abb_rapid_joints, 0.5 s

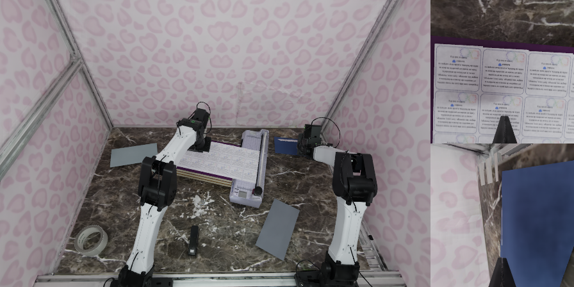R joints -6 128 86 2 10 91, 588 -389 64, 73 -25 -64, -64 7 -76, 1. L joints -21 138 128 -57 -1 -8, 527 110 95, 35 -12 -93, -22 -97 4, 0. Camera -112 101 889, 65 -5 -76, -5 -100 3
T_ROB_R: MoveAbsJ [-5.9,128.3,86.3,2.2,10.4,91.3], vmax, fine, tool0;
T_ROB_R: g_MoveTo 0.7;
T_ROB_L: MoveAbsJ [-21.0,138.3,127.9,-57.5,-0.9,-7.9], vmax, fine, tool0;
T_ROB_L: g_MoveTo 0.0;

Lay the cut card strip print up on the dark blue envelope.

T_ROB_R: MoveAbsJ [-6.2,129.8,86.0,4.4,12.5,92.6], vmax, fine, tool0;
T_ROB_R: g_MoveTo 0.0;
T_ROB_L: MoveAbsJ [-14.0,137.4,129.1,-58.6,-1.0,1.6], vmax, fine, tool0;
